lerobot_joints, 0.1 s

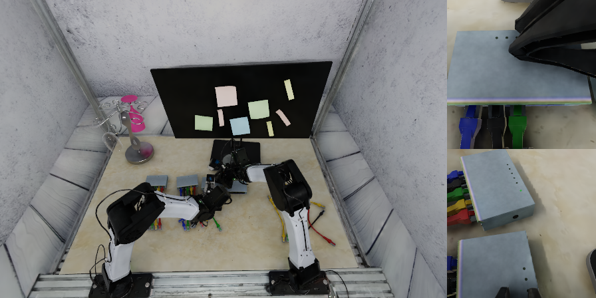R joints 24 125 74 -1 -40 -40, 422 -10 38, 20 78 -60, 97 -24 3, 12. L joints -54 115 60 -2 -34 -41, 340 6 20, 73 -3 -69, -6 -100 -1, 6. Camera -146 -47 877, 67 -1 -74, -1 -100 -1
{"right_j1.pos": 23.5, "right_j2.pos": 124.8, "right_j3.pos": 74.4, "right_j4.pos": -0.6, "right_j5.pos": -39.9, "right_j6.pos": -39.6, "right_grip.pos": 13, "left_j1.pos": -54.0, "left_j2.pos": 115.5, "left_j3.pos": 60.3, "left_j4.pos": -2.1, "left_j5.pos": -34.2, "left_j6.pos": -40.6, "left_grip.pos": 6}

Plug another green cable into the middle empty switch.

{"right_j1.pos": 23.7, "right_j2.pos": 125.3, "right_j3.pos": 73.9, "right_j4.pos": -1.9, "right_j5.pos": -39.6, "right_j6.pos": -39.5, "right_grip.pos": 13, "left_j1.pos": -53.9, "left_j2.pos": 115.5, "left_j3.pos": 60.4, "left_j4.pos": -2.0, "left_j5.pos": -34.2, "left_j6.pos": -40.6, "left_grip.pos": 21}
